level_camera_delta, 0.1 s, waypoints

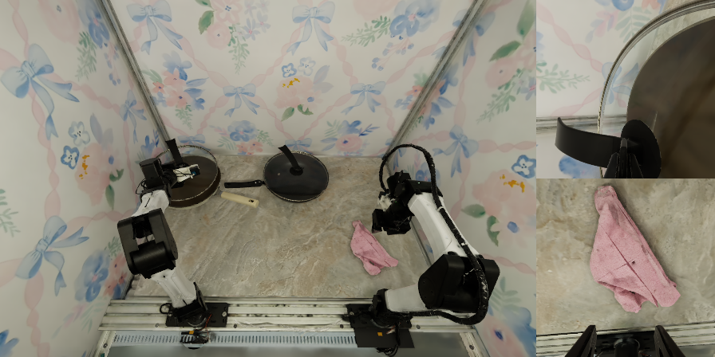R 414 727 357, 0 100 0, 99 -1 -13, 49. L -359 695 624, 9 41 91, 22 88 -42, 6. Camera 882, 1 77 63, 100 -1 0

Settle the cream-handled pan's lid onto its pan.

R501501499499500501501 L500496498503500502494
